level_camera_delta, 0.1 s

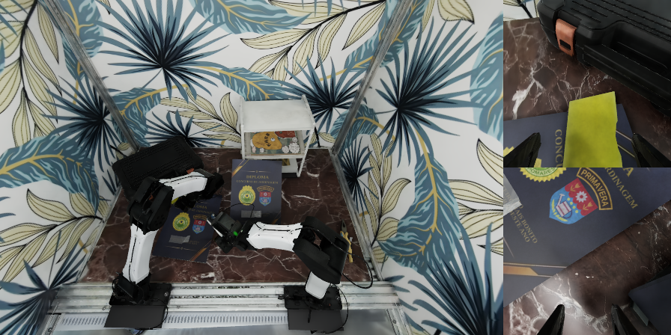R -95 845 317, -41 86 31, 64 3 77, 46. L -299 830 496, -75 61 25, 29 -4 96, 85. Camera 895, 2 78 63, 100 -3 0

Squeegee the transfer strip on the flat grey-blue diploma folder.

R499499502501500501499 L498503499498500503501
